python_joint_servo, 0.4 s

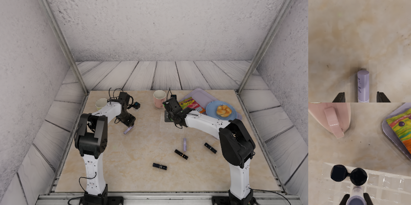R joints 38 115 86 -24 21 29, 443 -40 112, 65 5 -75, 3 -100 -4, 15. L joints -10 117 85 -44 7 27, 429 211 51, 22 -16 -96, -62 -78 -1, 34. Camera -135 61 887, 66 0 -75, 0 -100 0
right.servo_j([0.667, 2.014, 1.502, -0.426, 0.367, 0.511])
right.gripper.move(0.015)
left.servo_j([-0.172, 2.043, 1.484, -0.762, 0.124, 0.476])
left.gripper.move(0.034)

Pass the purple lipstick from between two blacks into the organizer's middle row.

right.servo_j([0.667, 2.012, 1.488, -0.412, 0.362, 0.503])
right.gripper.move(0.000)
left.servo_j([-0.172, 2.044, 1.484, -0.763, 0.124, 0.476])
left.gripper.move(0.035)
